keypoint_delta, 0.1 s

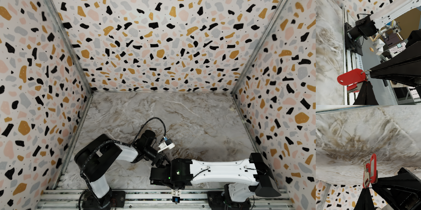R 99 734 227, 10 88 47, -99 5 11, 2. L 78 753 238, 84 10 -54, -22 -84 -50, 2. Camera 875, 1 76 64, 100 -2 0

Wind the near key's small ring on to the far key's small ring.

R499500498494502500503501499 L495498494505508509502500505
